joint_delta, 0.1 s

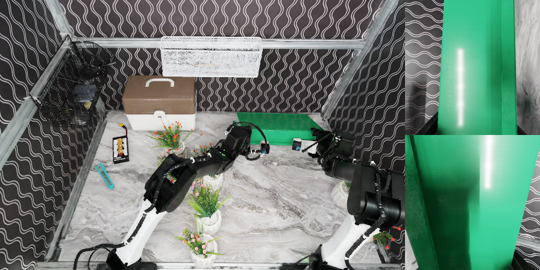R joints -17 105 54 27 -19 -97, 496 -399 126, 92 7 -39, 40 -1 92, 61. L joints -44 136 98 19 -10 74, 504 -131 126, 80 -51 -32, -38 -1 -93, 61. Camera -129 61 894, 63 0 -77, 1 -100 1

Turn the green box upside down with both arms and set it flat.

R493537490582484505468 L500522500549504520469
